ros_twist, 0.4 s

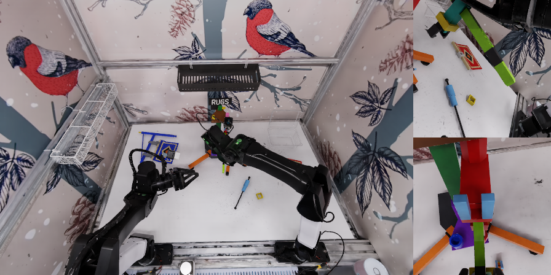R 377 -18 248, 77 -9 -63, -15 -99 -4, 16. L 247 116 213, 33 -94 -13, -65 -32 69, 44. Camera -126 65 876, 65 -1 -76, -2 -100 -1

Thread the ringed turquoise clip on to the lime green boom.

right_twist: {linear: {x: 0.001, y: -0.001, z: 0.002}, angular: {x: 0.00, y: 0.00, z: 0.00}}
right_gripper: {position: 0.000}
left_twist: {linear: {x: 0.000, y: 0.000, z: 0.000}, angular: {x: 0.00, y: 0.00, z: 0.00}}
left_gripper: {position: 0.045}
